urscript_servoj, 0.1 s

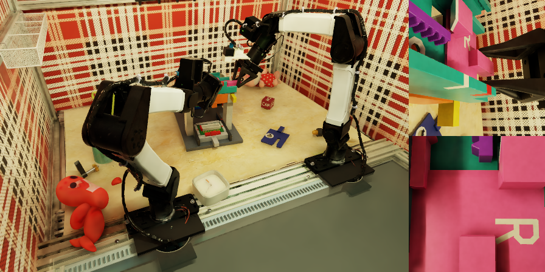R joints 22 97 91 -66 -29 -56, 317 -87 212, 8 55 -83, 99 -13 0, 34. L joints -45 60 35 9 7 -68, 245 30 240, 58 -77 -28, -11 -41 91, 31. Camera -517 394 640, 75 -32 -58, -39 -92 0
servoj([0.3879, 1.6892, 1.5931, -1.1446, -0.4978, -0.9788]) # right
rq_move(162) # right
servoj([-0.7816, 1.0491, 0.6128, 0.1613, 0.1192, -1.1938]) # left
rq_move(169) # left

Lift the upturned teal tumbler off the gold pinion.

servoj([0.3862, 1.6862, 1.5942, -1.1436, -0.5029, -0.9766]) # right
rq_move(161) # right
servoj([-0.7656, 1.0433, 0.6175, 0.1416, 0.1401, -1.1847]) # left
rq_move(166) # left
